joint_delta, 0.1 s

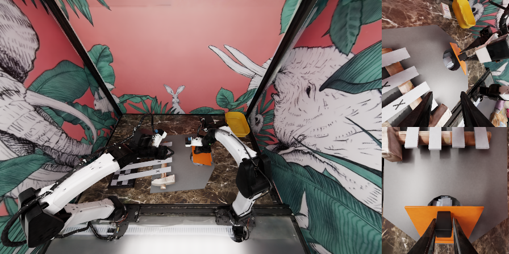R joints 22 103 89 -68 -26 -73, 309 -100 148, -5 44 -90, 99 12 0, 24. L joints -34 72 60 -33 18 -28, 260 58 205, 34 -64 -69, -36 -76 53, 46. Camera -43 -67 796, 64 1 -77, 3 -100 1

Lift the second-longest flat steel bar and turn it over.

R570539542476620566486 L533481471394459390501
